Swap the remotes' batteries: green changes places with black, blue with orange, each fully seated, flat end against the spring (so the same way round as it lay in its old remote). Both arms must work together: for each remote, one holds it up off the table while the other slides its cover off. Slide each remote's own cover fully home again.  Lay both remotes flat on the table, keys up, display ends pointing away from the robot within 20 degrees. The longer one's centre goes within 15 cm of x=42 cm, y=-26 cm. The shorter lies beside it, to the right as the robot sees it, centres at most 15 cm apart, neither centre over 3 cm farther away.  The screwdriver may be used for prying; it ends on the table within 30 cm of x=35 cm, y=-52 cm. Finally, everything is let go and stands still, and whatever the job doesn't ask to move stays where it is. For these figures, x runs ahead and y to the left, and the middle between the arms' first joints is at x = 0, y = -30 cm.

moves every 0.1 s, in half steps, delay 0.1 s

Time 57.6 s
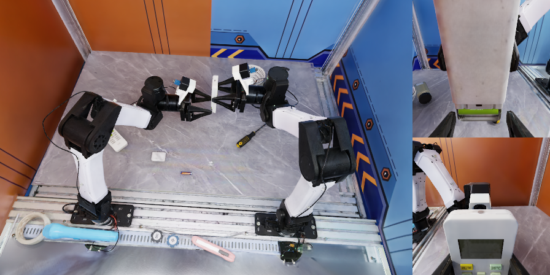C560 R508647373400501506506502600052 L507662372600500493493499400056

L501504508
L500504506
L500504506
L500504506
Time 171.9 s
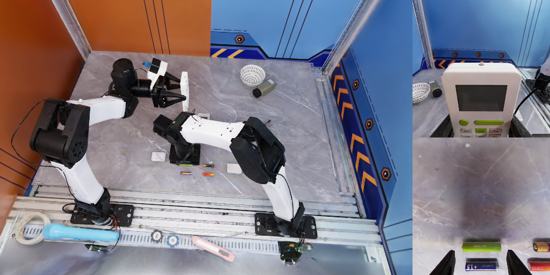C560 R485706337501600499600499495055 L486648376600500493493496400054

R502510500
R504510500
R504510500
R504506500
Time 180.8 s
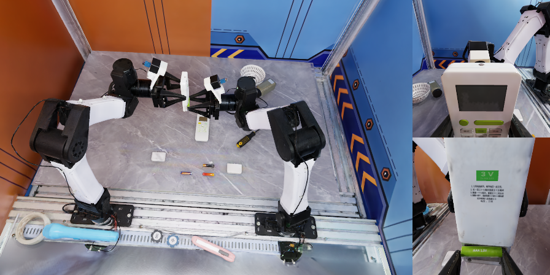C560 R488662374400501497497504600043 L486648376600500493493496400054

R494500504
R495500508
R495500512
R497500514
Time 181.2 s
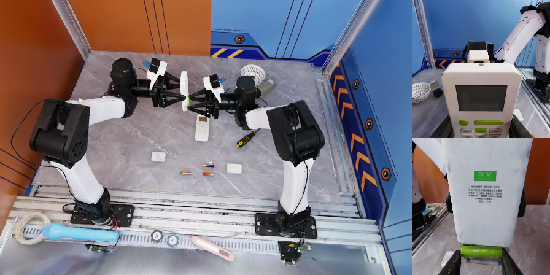C560 R487662375400501497497503600043 L486648376600500494494496400054

R499500518
R502500524
R502500528 L502502496
R502500532 L504502494
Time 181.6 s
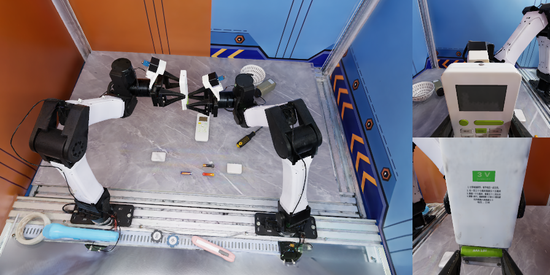C560 R486662377400501495495503600043 L485648378600500496496496400054

R504500526 L505502490
R506500524500506500500 L507502487500506500490
R503498520500514500500 L507502485500508500490
R501498520498520500500 L505502486500508500490
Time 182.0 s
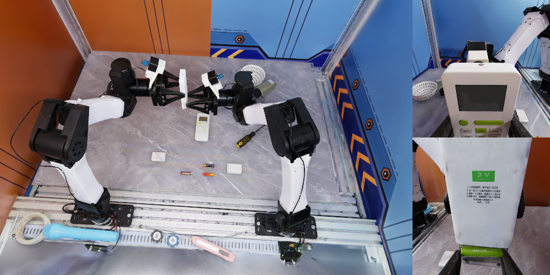C560 R486662378400501492492503600043 L485648378600500498498497400054

R501496520498524500500 L505502486500508500490
R501496522498530500500 L505502488500506500490
R501494522498534500500 L505502488500506500490
R499492522498536500500 L505502488500506500490
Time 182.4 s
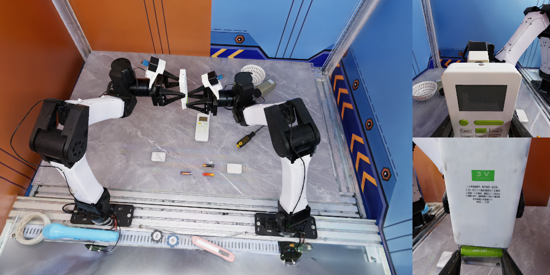C560 R486662378400501496496502600043 L485648378600500498498497400054

R496492524498534500500 L503502490
R490492525498532500500 L503502490
R492492525498528500500 L503502490
R494492522498524500500 L505502488
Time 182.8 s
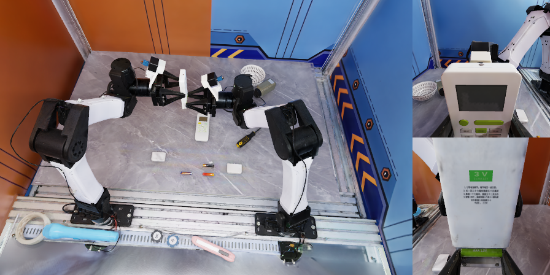C560 R485662378400501502502503600043 L485648378600500498498497400054

R494492522498522500500 L505502488
R496492522498522500500 L505502488
R495492516498522500500 L505502488
R497492510498522500500 L505502488
R498492504498522500500 L505502488
R498492500498522500500 L505502490
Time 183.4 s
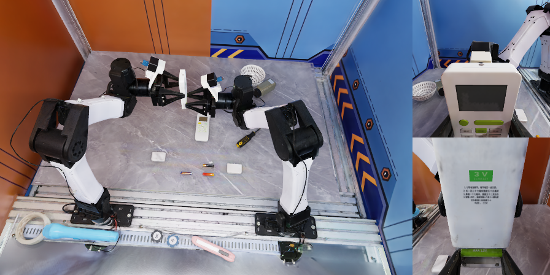C560 R485662377400501503503503600043 L485648378600500497497497400054

R498492504498520500500 L506502494
R499492508498518502500 L506502496
R499492512500516502500 L506502498
R499492510500516502500 L506502498
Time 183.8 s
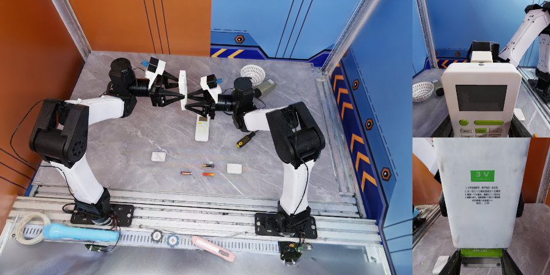C560 R485662376400501506506503600043 L485648377600500495495497400054

R499492512500516500500 L506502498
R499492512500514500500 L506502498
R499492512498514500500 L506502498
R499492512498514500500 L506502498
R499492512498514500500 L506502498
R499494510500512500500 L506502498
R500496506500508500500 L506502498
R500496506500506500517 L506502498
R500496504500504500517 L506502498
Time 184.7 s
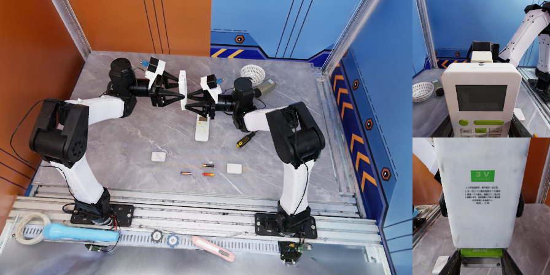C560 R485662376400501506506503600046 L485648377600500494494497400054

R500496502500504500510 L506502502
R498496502 L503502510498492500490
R498496502 L503502512498492500490
R496496502 L501502512498492500490
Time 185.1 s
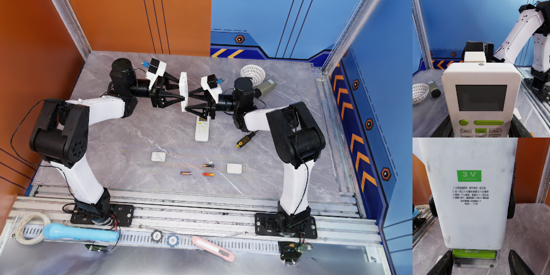C560 R485662376400501505506503600059 L485648375600500491491497400054

R508496499 L501502512498492500490
R516494497 L501502512498492500490
R518494495 L501502514498492500490
R522494495 L501500514498490500490
R524494492 L499502516498490500490
R525492490 L495502516498490500490
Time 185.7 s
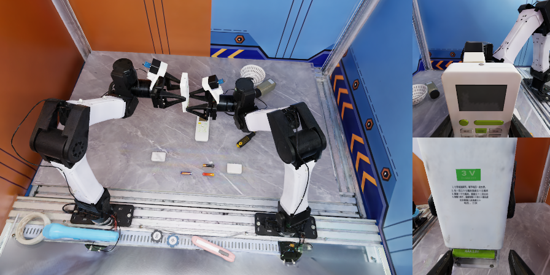C560 R487662376400502505506504600059 L486648375600500491491497400054

R525490488500502502500 L493502515500492500490
R521484491 L491502513500494500490
R517480489 L491502513500494500490
R511478487506500504495 L491502511
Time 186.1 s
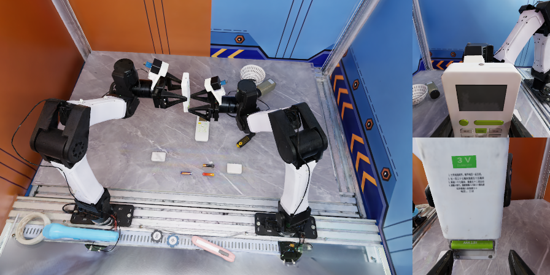C560 R489664376400503507507505600059 L487648375600500491491497400054

R509478485504498504495 L494502506
R505478488504498504494 L494502506
R503478488504498504494 L494502504
R501480488504500502494 L496502502
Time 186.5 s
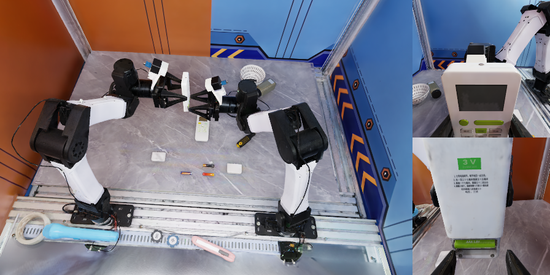C560 R489664376400502507507505600052 L487648375600500492492497400054

R503484490504498502494 L498502502
R503484490504500502494
R503488492502500502494
R503488490502498502494
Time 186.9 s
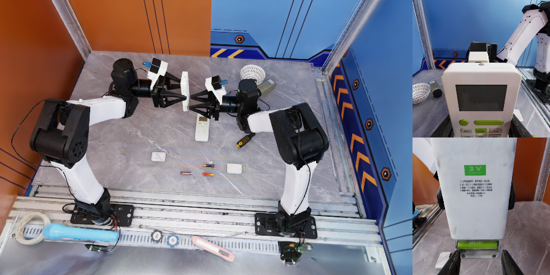C560 R489663376400502507507504600043 L486648376600500493493497400054

R504488494502500502494
R502492494502500502494
R500496496500498500494
R500500498500500500494
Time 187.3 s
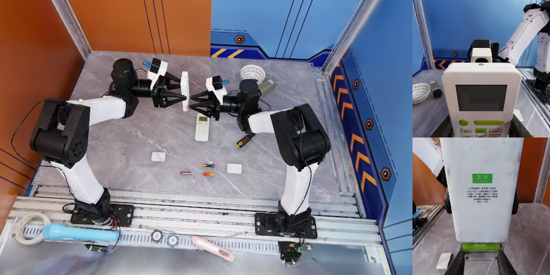C560 R489661375400501507507503600034 L486648376600500493493497400054

R500502500500500500494
R500502500500500500494
R500502500500500500495
hold
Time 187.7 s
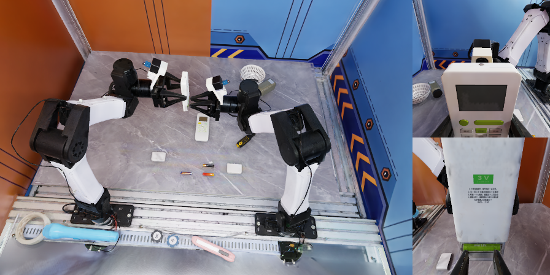C560 R489661375400501507507503600024 L486648376600500493493497400054

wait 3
R498502502
R494502502498502500500
R492502505500504500500
R490500505
R484502501
R480502499
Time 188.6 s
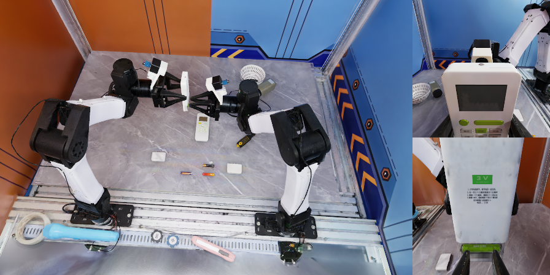C560 R489661375400501508508503600024 L486648376600500493493497400054

R484502499
R484502499
R482502497
R480502493
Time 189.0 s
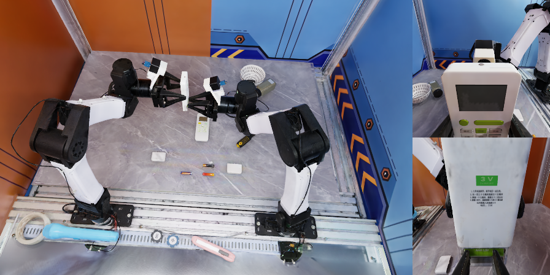C560 R487661375400501509509503600024 L486648376600500493493497400054

R477502490
R479502489
R483502489
R483500489 L504498498
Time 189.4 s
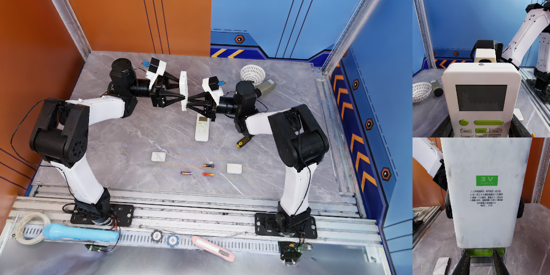C560 R486661375401501511511503599024 L485648376600500494494496400054

R483500489 L504498498
R483500489 L504498498
R483500489
R483500489
R485500489 L504498498
R485500489 L504498498
R485500489 L504498498
